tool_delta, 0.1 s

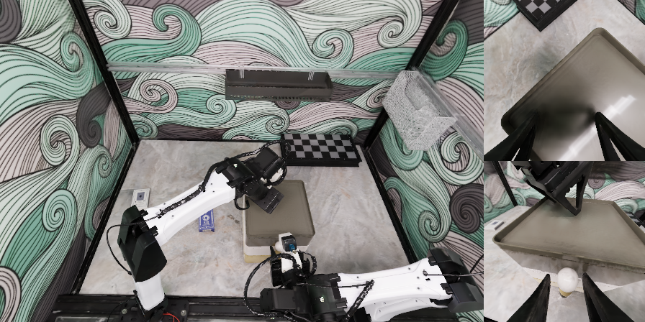R 126 700 280, -18 37 91, 98 -5 21, 44. L 90 657 431, 35 86 37, 73 0 -69, 77. Camera 877, 2 75 66, 100 -2 0

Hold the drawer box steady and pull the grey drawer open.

R499499503503499504498 L487501504500496500501
